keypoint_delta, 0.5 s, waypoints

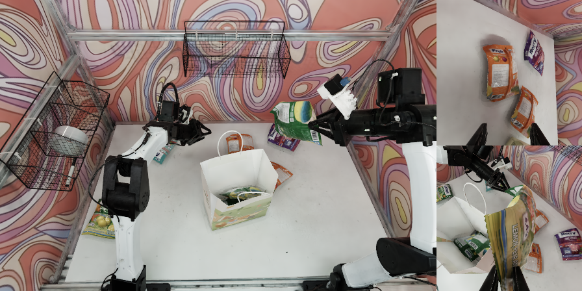R 243 443 438, -65 56 51, 63 3 78, 11. L -52 713 648, 70 57 42, 65 -76 -5, 39. Camera 880, 0 77 64, 100 0 0

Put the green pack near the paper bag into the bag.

R434483494519528487499511486 L550605533508468509531489472
